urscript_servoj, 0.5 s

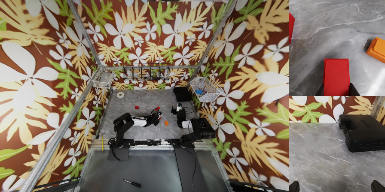R joints 2 85 13 57 10 -1, 358 -307 106, 95 -12 -29, -10 -99 6, 93. L joints -61 106 52 8 -8 -6, 236 -79 48, 43 -54 -72, -79 -62 -1, 31. Camera -138 52 922, 64 2 -77, 0 -100 -2
servoj([0.0424, 1.4890, 0.2193, 0.9868, 0.1775, -0.0094]) # right
rq_move(0) # right
servoj([-1.0643, 1.8440, 0.9111, 0.1346, -0.1333, -0.0988]) # left
rq_move(171) # left

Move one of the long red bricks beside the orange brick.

servoj([0.0779, 1.2505, 0.3273, 0.4296, 0.1719, 0.0354]) # right
rq_move(23) # right
servoj([-1.0923, 1.8872, 0.8038, 0.3421, -0.1899, -0.1469]) # left
rq_move(255) # left
